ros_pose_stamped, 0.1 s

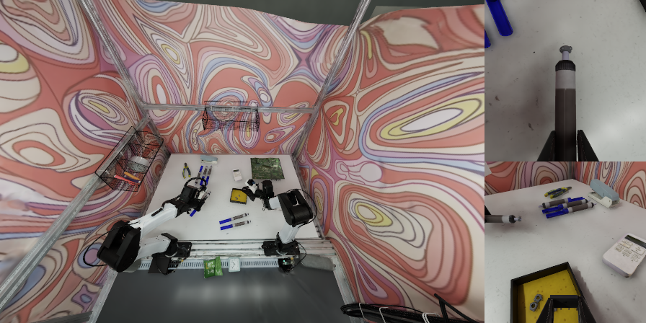R 333 -99 90, 45 83 -32, 87 -49 -3, 24. L 260 179 62, 47 -25 -84, -50 -86 -3, 18. Camera -135 -55 921, 66 -3 -75, -2 -100 3
right_pose: {position: {x: 0.3330, y: -0.0992, z: 0.0904}, orientation: {x: -0.705, y: -0.405, z: -0.495, w: 0.305}}
right_gripper: {position: 0.0237}
left_pose: {position: {x: 0.2601, y: 0.1792, z: 0.0624}, orientation: {x: 0.926, y: -0.255, z: 0.273, w: 0.060}}
left_gripper: {position: 0.0184}

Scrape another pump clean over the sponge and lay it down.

right_pose: {position: {x: 0.3330, y: -0.0993, z: 0.0902}, orientation: {x: -0.705, y: -0.405, z: -0.496, w: 0.305}}
right_gripper: {position: 0.0000}
left_pose: {position: {x: 0.3031, y: 0.1187, z: 0.0795}, orientation: {x: 0.829, y: -0.466, z: 0.289, w: 0.114}}
left_gripper: {position: 0.0000}
